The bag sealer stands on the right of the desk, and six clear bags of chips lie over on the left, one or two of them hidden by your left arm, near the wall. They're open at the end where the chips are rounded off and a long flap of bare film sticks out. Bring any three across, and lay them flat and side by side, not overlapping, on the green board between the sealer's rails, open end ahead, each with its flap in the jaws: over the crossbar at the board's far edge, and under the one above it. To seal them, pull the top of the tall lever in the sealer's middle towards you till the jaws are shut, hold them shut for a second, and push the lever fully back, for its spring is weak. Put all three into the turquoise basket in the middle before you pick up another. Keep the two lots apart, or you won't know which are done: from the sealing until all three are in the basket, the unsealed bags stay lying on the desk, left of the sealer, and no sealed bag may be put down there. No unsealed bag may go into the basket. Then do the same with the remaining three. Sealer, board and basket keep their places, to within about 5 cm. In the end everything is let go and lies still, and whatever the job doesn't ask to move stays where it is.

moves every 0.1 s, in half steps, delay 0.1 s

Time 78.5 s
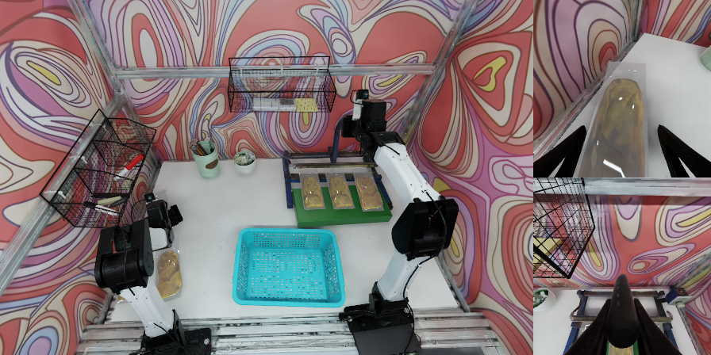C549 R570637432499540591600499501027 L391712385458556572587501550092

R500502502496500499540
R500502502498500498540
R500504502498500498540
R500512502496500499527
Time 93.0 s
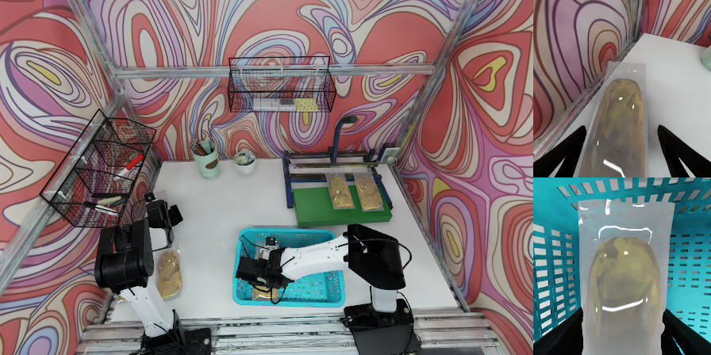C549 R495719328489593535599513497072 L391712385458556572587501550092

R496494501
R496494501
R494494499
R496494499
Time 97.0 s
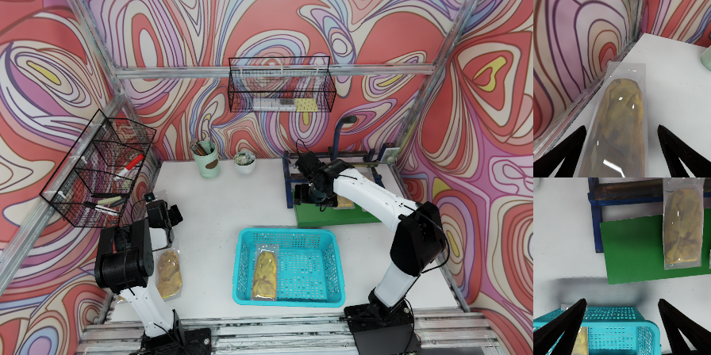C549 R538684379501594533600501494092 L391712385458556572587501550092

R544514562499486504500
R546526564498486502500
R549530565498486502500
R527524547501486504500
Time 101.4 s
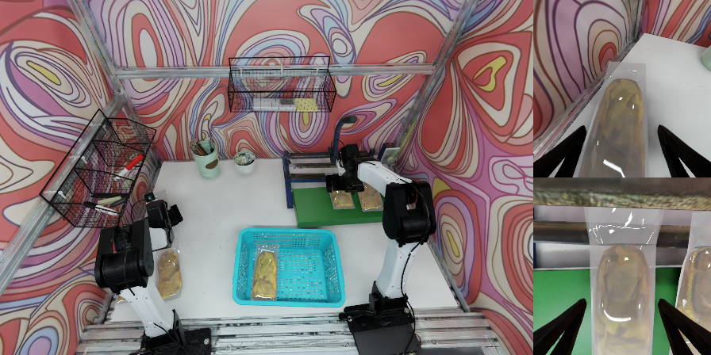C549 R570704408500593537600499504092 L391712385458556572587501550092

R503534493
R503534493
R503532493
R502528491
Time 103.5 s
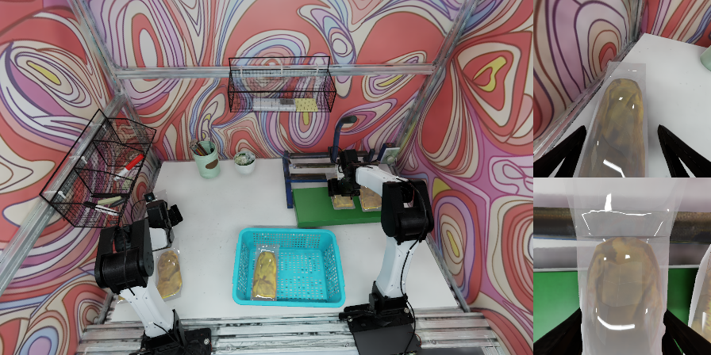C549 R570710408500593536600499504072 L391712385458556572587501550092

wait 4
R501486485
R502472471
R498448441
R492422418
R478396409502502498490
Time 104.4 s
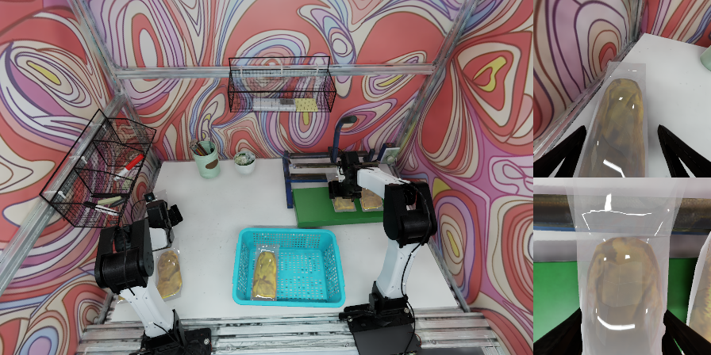C549 R571709402500594534600499503072 L391712385458556572587501550092

R463376414505504497490
R455384416505504495490
R460400410503506493490
R469420413500508492490
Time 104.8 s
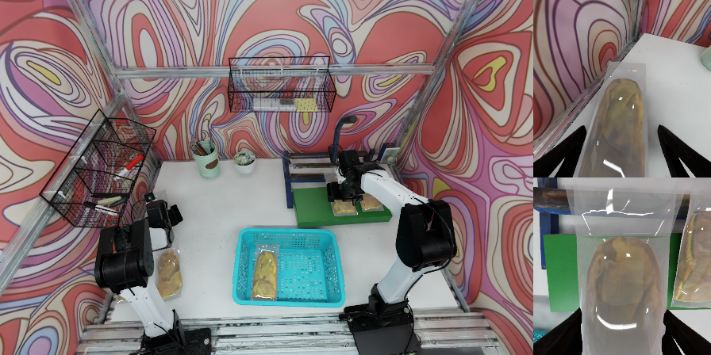C549 R563694389500593535600499505072 L391712385458556572587501550092

R476430415500510492490
R491448439501510494490
R494454442503510495490
R491456441503510495490
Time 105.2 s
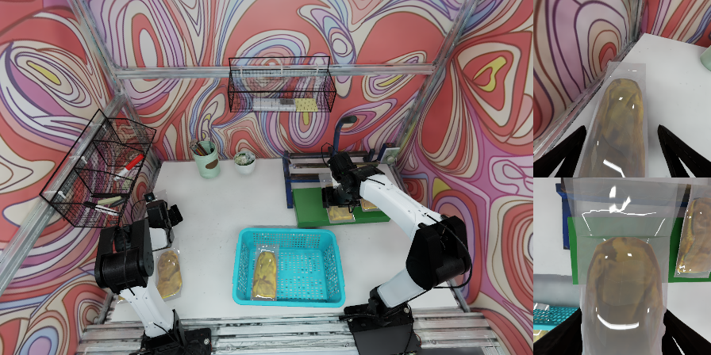C549 R557686378502594534600496504072 L391712385458556572587501550092

R486456434505508495490
R480456429505508495490
R487464431507508494490
R492470434505510493490
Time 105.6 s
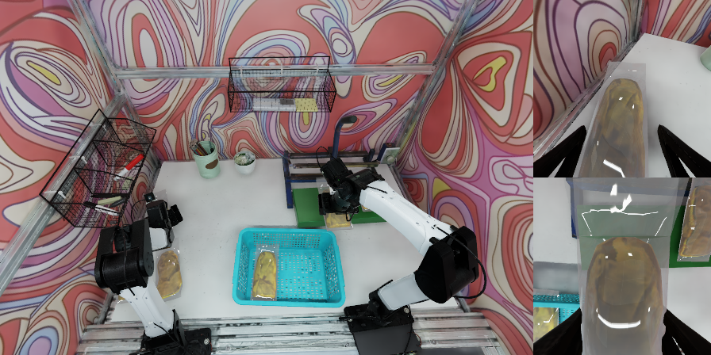C549 R552682368503594534600495504072 L391712385458556572587501550092

R495474438505510493490
R496474444507510494490
R496478446507510494490
R499480447507510494490
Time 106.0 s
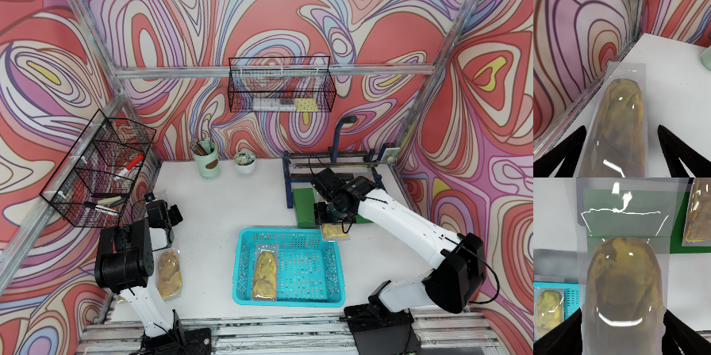C549 R548681358506594533600493503072 L391712385458556572587501550092

R498482451507510494490
R500486453507510494490
R500488453507510494490
R501490455507510494490
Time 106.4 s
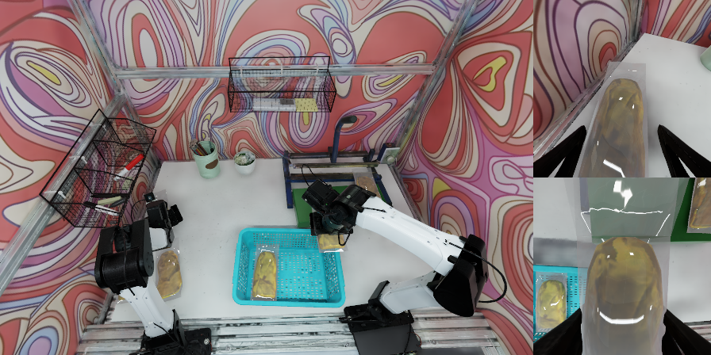C549 R544681350508594533600491503072 L391712385458556572587501550092

R501492457507510496490
R501494459507510496490
R502496461509510496490
R502496461509510496490
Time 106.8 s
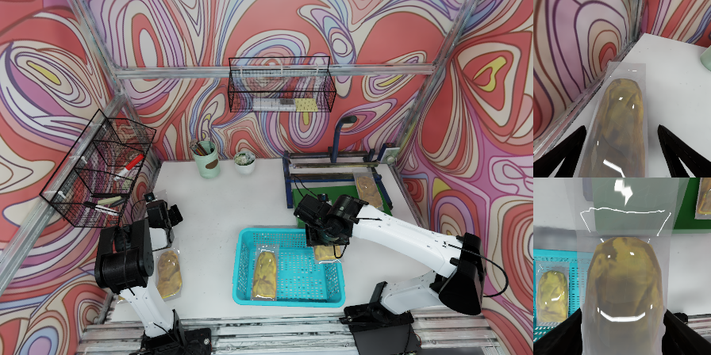C549 R540683342509594532599490502072 L391712385458556572587501550092

R502498461509508496490
R502500463507508496490
R501504465507508494490
R501506465507510494490
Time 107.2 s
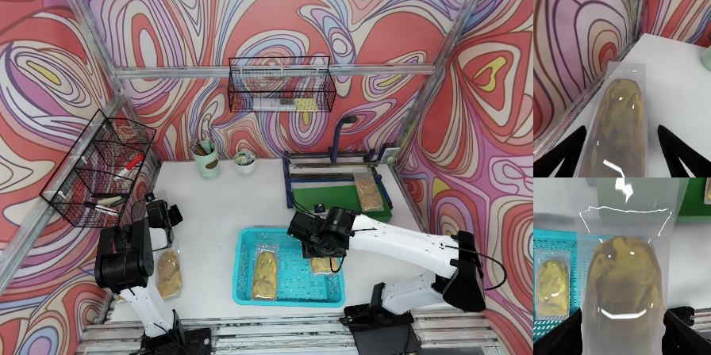C549 R537686334510594533599489501072 L391712385458556572587501550092

R501514465509508494490
R501520467509508492490
R503540477509508494490
R502556489509508496490
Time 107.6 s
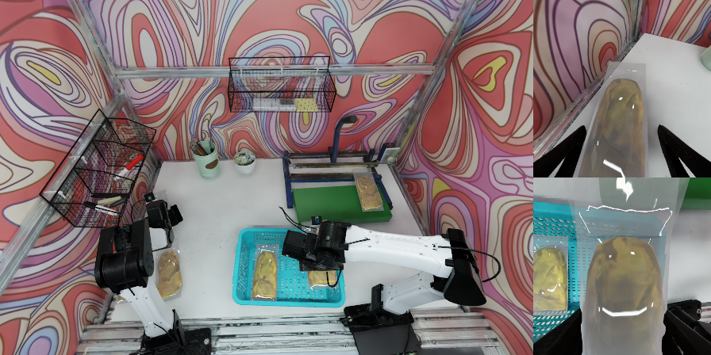C549 R535690327512594532599487500072 L391712385458556572587501550092

R504544501510506498490
R498546509511504502490
R493550514511502504490
R495562513511502502490
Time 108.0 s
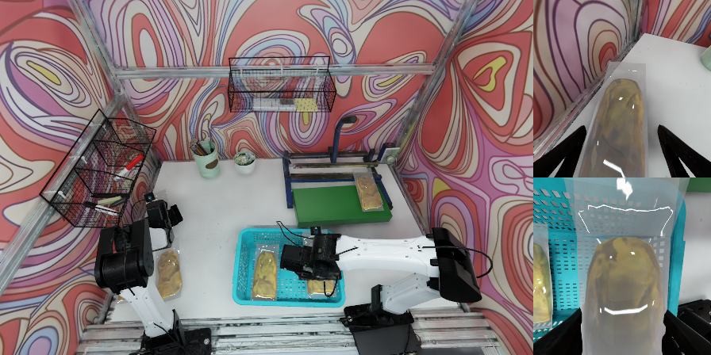C549 R536701325515594531599485498072 L391712385458556572587501550092

R493544514509500502490
R489532515509500504490
R487524515510500506490
R493526514509500502490
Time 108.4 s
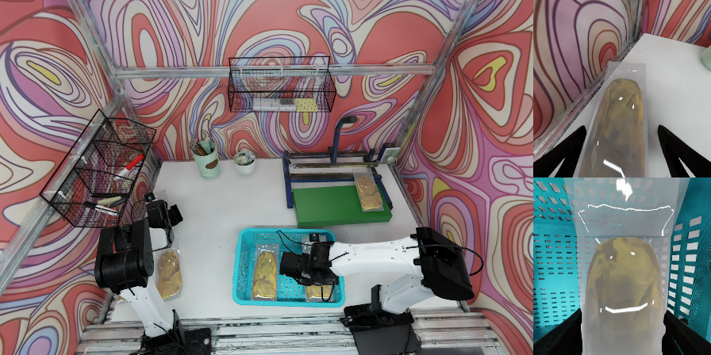C549 R536710325515594532599485497072 L391712385458556572587501550092

R497524513508500500490
R497516513508500500490
R497512513508500500490
R500510510508500500490
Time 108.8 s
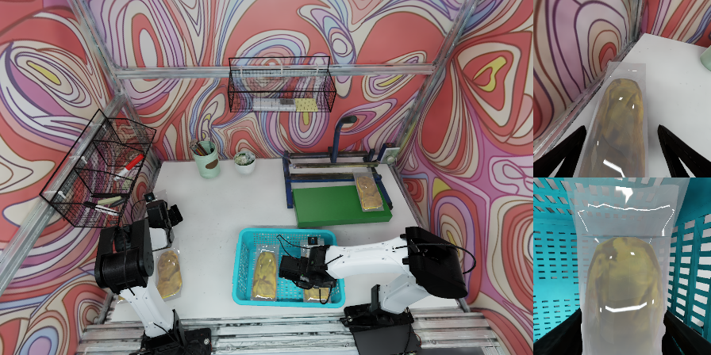C549 R535716325514594532599486497072 L391712385458556572587501550092

R502508510508500498490
R504508511508500498490
R503506512508498498490
R504502511507498496490
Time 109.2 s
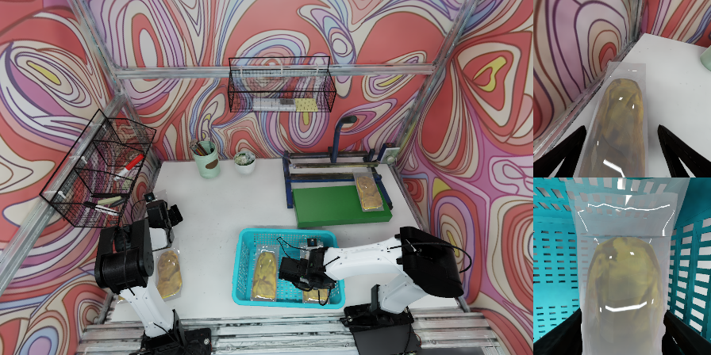C549 R535719325513594532599487497072 L391712385458556572587501550092

R504496509507498496490
R504492509507500496490
R506490511507500496490
R506490511507498494490
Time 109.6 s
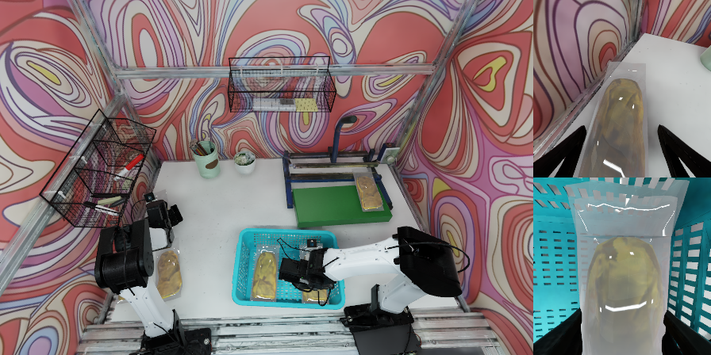C549 R535720325513594533599488497072 L391712385458556572587501550092

R506490509507498494490
R506490509505498495490
R506492507505500495490
R503492503
R500494502
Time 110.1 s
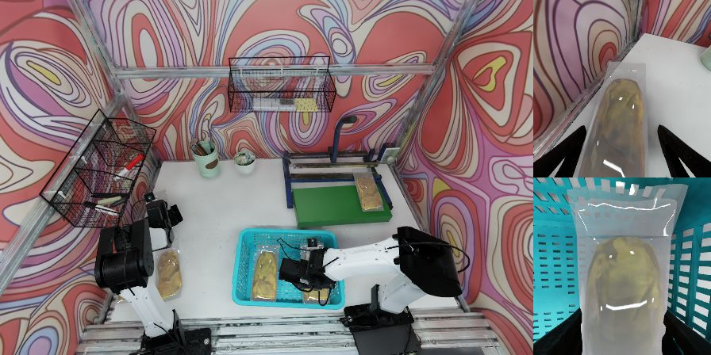C549 R536719326514593535599486497072 L391712385458556572587501550092

R496494501
R496496501
R496498501
hold
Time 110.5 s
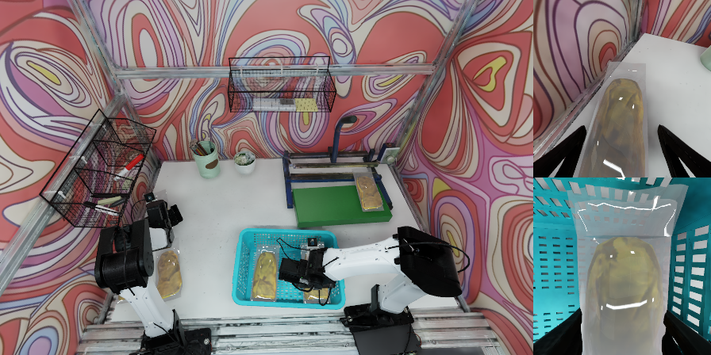C549 R536718327515592536599485497072 L391712385458556572587501550092

hold
hold
R498470498498500502521
R498440498498500502521
R500398498498500502518
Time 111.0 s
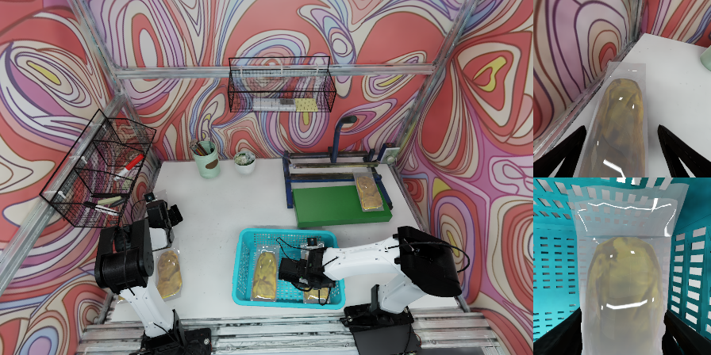C549 R535717327515592536599485497082 L391712385458556572587501550092

R507370496
R520370498
R531380500496500493500
R541416510496500489500
